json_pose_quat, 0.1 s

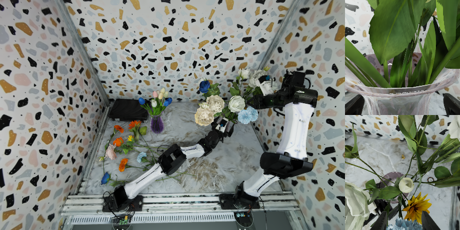R 376 -363 378, 65 24 -72, 25 -96 -10, 40. L 417 -301 166, 76 -61 23, -63 -77 1, 93. Camera -130 61 881, 64 -2 -76, -2 -100 1
{"right": {"position": [0.376, -0.363, 0.378], "rotation": [0.091, -0.922, -0.098, -0.364], "gripper": 0.040}, "left": {"position": [0.417, -0.301, 0.166], "rotation": [0.266, 0.588, -0.205, 0.736], "gripper": 0.093}}

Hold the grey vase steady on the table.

{"right": {"position": [0.376, -0.363, 0.379]}, "left": {"position": [0.427, -0.306, 0.150], "rotation": [0.261, 0.588, -0.217, 0.734]}}
